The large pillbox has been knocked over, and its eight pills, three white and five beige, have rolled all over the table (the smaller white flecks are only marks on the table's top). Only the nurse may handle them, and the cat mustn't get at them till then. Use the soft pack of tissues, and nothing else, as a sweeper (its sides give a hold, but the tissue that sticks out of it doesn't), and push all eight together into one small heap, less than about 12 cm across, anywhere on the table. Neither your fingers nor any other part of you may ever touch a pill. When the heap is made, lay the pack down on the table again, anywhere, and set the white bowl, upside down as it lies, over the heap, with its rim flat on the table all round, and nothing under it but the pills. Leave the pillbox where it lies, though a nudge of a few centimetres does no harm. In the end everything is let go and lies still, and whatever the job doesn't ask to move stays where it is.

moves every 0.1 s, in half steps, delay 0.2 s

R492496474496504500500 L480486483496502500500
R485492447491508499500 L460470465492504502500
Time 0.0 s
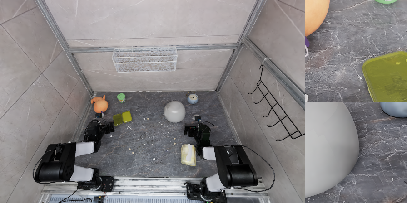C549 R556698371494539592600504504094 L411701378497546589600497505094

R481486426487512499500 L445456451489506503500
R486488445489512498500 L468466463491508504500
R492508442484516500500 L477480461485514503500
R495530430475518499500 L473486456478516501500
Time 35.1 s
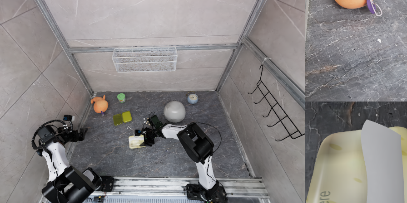C549 R466713340425566495492498600066 L381678352503563577600502495094

R498528527488560493490
R503528527488560493490
R509526533488562493490
R514524539488562493490
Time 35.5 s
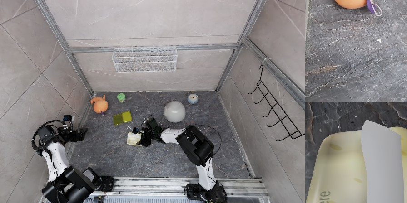C549 R462713345426565514517498598066 L381678352503563577600502495094

R532524556488552493490
R550522573490542494490
R556522579492528493490
R560522587492522493490
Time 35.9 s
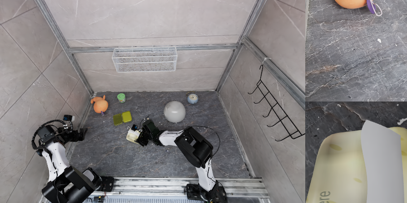C549 R460713350430566529539501592066 L381678352503563577600502495094

R546522571494512494490
R533522550494504494490
R514510520494500494490
R501498498494498494490
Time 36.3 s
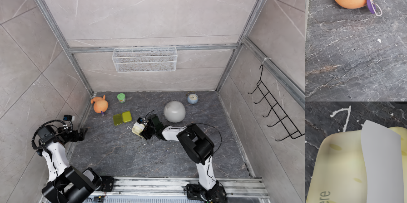C549 R468713363435566537550502586066 L381678352503563577600502495094

R486462476496496495490
R479426460
R480430463
R484438484
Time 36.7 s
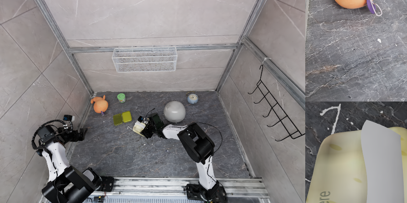C549 R469712363436569535550502586066 L381678352503563577600502495094

R496464507
R504486514
R504488514
R501486514
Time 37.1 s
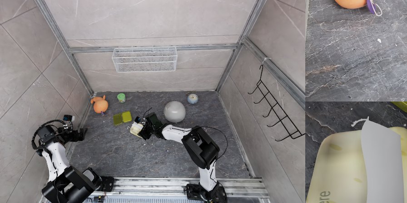C549 R467705357436569533548503588066 L381678352503563577600502495094

R498484515
R497486512
R498492508
R501496503
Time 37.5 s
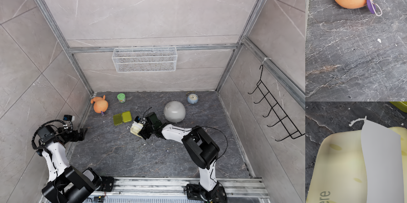C549 R466704358436570534549502587066 L381678352503563577600502495094

hold
hold
R522502478502492501490
R541504457504482500490
R557506438505474499490
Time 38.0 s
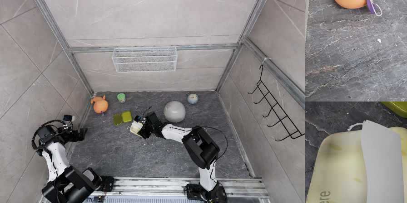C549 R466703359436569534549502587066 L381678352503563577600502495094

R559508428507466500490
R552510424510462503490
R548516422510460503490
R547522421510460503490
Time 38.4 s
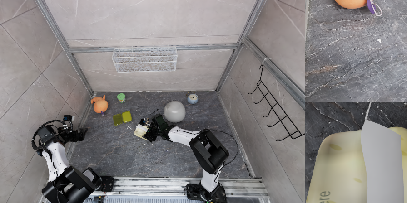C549 R476704351435570530543500590066 L381678352503563577600502495094

R540520428510462503490
R534518434509464505490
R526516444507468504490
R518512453504472505490
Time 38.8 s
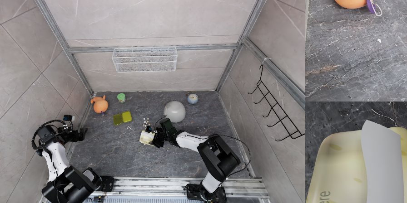C549 R485707341431569523530497595066 L381678352503563577600502495094

R508520463502480504490
R504526470500484504490
R502532473498488503490
R501534475496490502490
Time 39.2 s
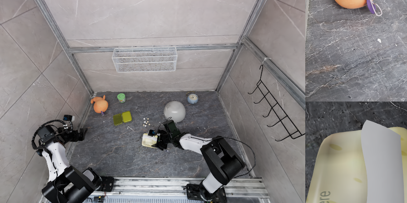C549 R488707337429568520522494597066 L381678352503563577600502495094

R500534477496490502490
R501542475495492501490
R503546476493492500490
R503546476491492499490
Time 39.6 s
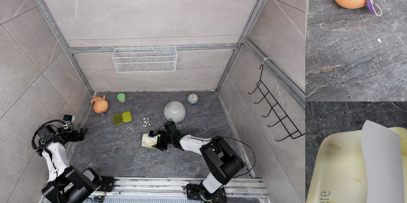C549 R488708337428566520520492598066 L381678352503563577600502495094

R503540476491492499490
R503532476493492500490
R504528474493492500490
R504528474493492500490
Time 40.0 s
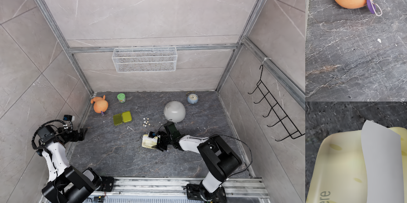C549 R488711337428566520520492598066 L381678352503563577600502495094

R505530473491492499490
R505530473491492499490
R504526477492494498490
R502516485496496500490
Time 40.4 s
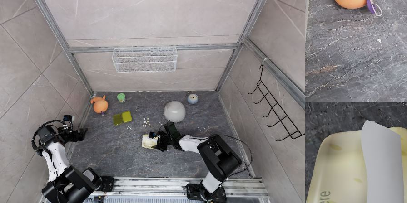C549 R488711336427566519519493598066 L381678352503563577600502495094

R500506493
R500504496
R501504498
hold
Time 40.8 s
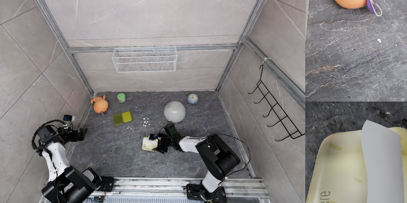C549 R488714334427566516517495598066 L381678352503563577600502495094

hold
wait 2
R501502498498500499529 L528498512498508499500
R501502498498500499529 L558498525498518499500
R501502498498500499525 L580498533500524500500
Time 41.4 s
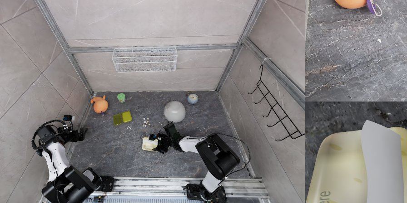C549 R488714334427566516517495598067 L381678352503563577600502495094

L562496525500518500500
R501488498 L556500524502514501500
R503472499 L558504527501514503500
R502456501 L575506535501520503500
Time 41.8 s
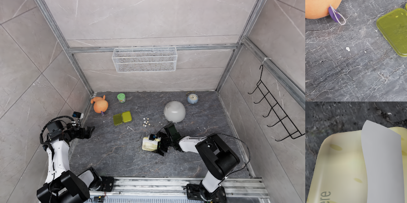C549 R488714334427566516517495598093 L393678356514564576598501481094

R496448507 L556504526502514501500
R493430512508500502500 L551510528502512501500
R493424512508500502500 L556516531500514500500
R495420509506500501500 L573520538499520502500
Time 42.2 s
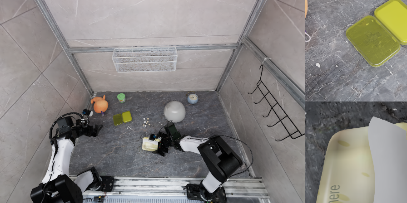C549 R489712333428568514517498599093 L405679360523564574595502469094

R496432507 L555514532502516501500
R523446511 L551514532503514502500
R552460514502502501500 L556512535503514502500
R571462521 L573518538503520502500
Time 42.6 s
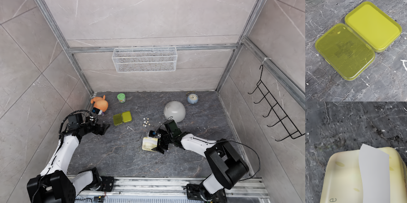C549 R489703334427567515517497599093 L416682364532565569591501458094

R554460515 L558514532503516502500
R547464514504494505500 L553508536506514501500
R553466517504494505500 L560504540506516501500
R563468523504494505500 L573508545506520501500
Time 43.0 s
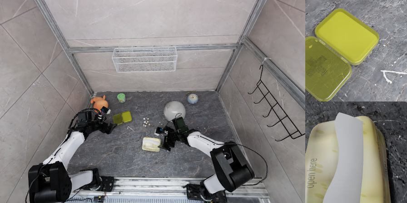C549 R499702337429568516521499598093 L427686368539566564585500447094

R552472519505494503500 L559498542507516500500
R545480517503492502500 L557492545512516500500
R549490519501492503500 L565490547512518500500
R559494526498494503500 L578496553512522500500
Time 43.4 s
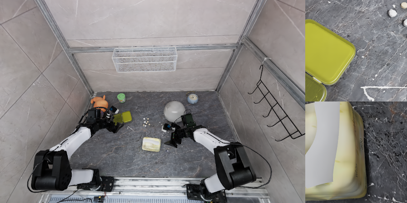C549 R510699341428567518522498598093 L437690371546567558579499438094

R550494522 L565496543509518501500
R543492521501494503500 L562498541510518499500
R545494526501492503500 L568498542510520499500
R553496536500494504500 L581500548510524499500
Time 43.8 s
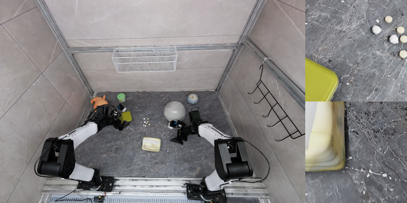C549 R519700347428567518523498597093 L448693376552567553572499430094

R544496528 L571498537508522498500
R540496526498494503500 L572498535508524498500
R538496529498494503500 L576500536508526498500
R546498543498494503500 L588506540508528498500
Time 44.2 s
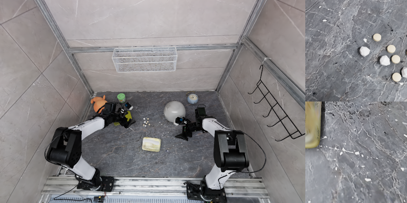C549 R528701353427566518523498597093 L458695381557567548565500424094

R540498531 L573506529506524497500
R536498530496496502500 L573508526505526499500
R534498534495496504500 L575508530505526499500
R541500549495498504500 L588512536504530498500
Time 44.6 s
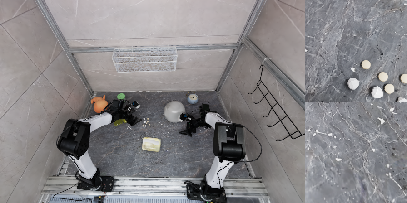C549 R536703360427566518523498597093 L469698386562567542555500417094

R533500535494498506500 L572516519501526498500
R529502533492498505500 L571524514498526499500
R525502536492498505500 L571526514498528499500
R531504550492498505500 L584528524498530499500
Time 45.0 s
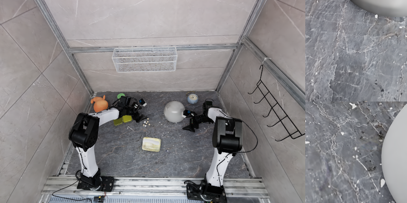C549 R543705369427566519523498597093 L480700392567565536545502411094

R525504536492500505500 L570526511497526501500
R524508535490500506500 L570530507497526501500
R520510537490500506500 L570534507496528500500
R522512553490500506500 L578538518497530501500
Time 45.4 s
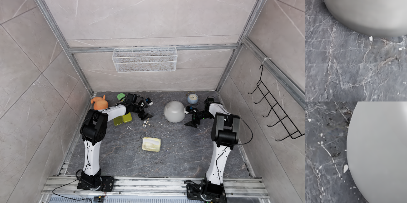C549 R548707378427566519523498597093 L490703397571565529535503406094

R518510536490500506500 L565538508495526501500
R513510526490500506500 L555538497494524503500
R507508516490500506500 L546534492492520502500
R505508519490500506500 L544532496495518501500
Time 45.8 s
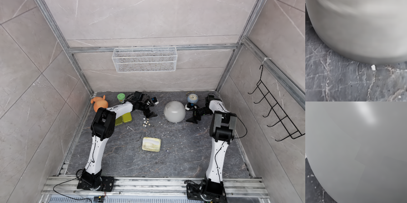C549 R552710388427566519523498597093 L501707401574564521524504403094

R505510515490500506500 L539532493495518501500
R504508509490500506500 L532534489493516500500
R502506504490500506500 L528530488493514500500
R501502503491500507500 L523526488493512500500
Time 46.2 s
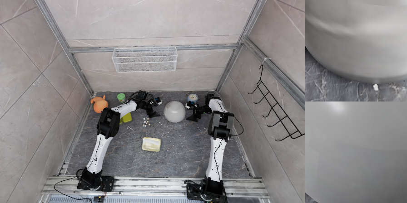C549 R554713393427565518523499597093 L506710403575565516518504402094

R499500502492500505500 L523522488495512501500
R499502502492500505500 L526522487495512501500
R501502503492500505500 L526524487495512501500
R500502500492500505500 L523524485493510500500
